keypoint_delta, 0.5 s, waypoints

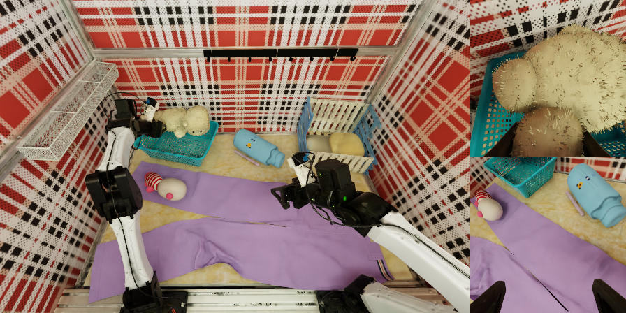R 162 566 344, -52 61 60, 83 20 52, 89. L -333 602 672, 26 61 75, 94 2 -35, 50. Camera 797, 0 77 64, 100 0 0

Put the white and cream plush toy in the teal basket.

R499499500498500498505502502 L473568518466500512546503484
